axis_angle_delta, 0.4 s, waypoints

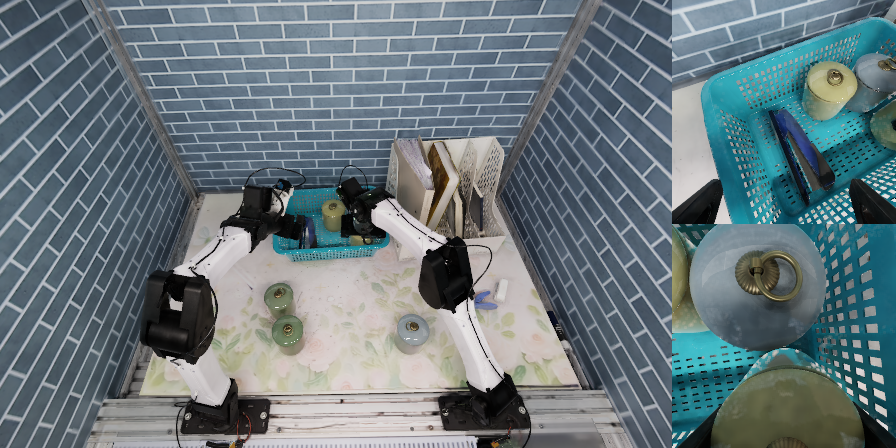R 482 -48 90, 38 -4 -93, -7 -100 2, 82. L 479 175 168, 68 -32 -66, -41 -91 2, 89. Camera -125 29 883, 63 1 -78, -1 -100 -2

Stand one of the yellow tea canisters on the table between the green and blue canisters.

right position: -0.3 -0.1 5.5; rotation: -0.01 -1.00 0.00 4.3; gripper: 6.6
left position: 3.7 -4.9 -0.2; rotation: -0.16 -0.30 -0.94 16.3; gripper: 9.0
